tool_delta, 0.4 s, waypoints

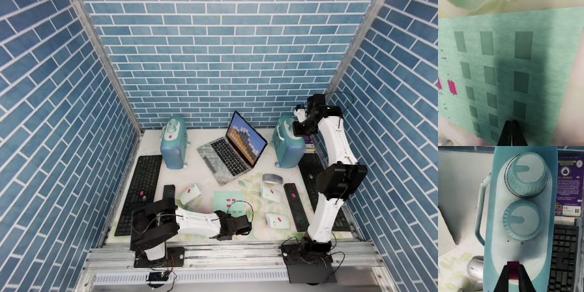R 383 637 616, -5 90 44, 99 0 10, 11. L 26 869 259, 5 91 42, 3 42 -91, 0. Camera 884, 0 77 64, 100 0 0

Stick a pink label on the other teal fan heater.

R506505508499506500489 L499506504496500501500
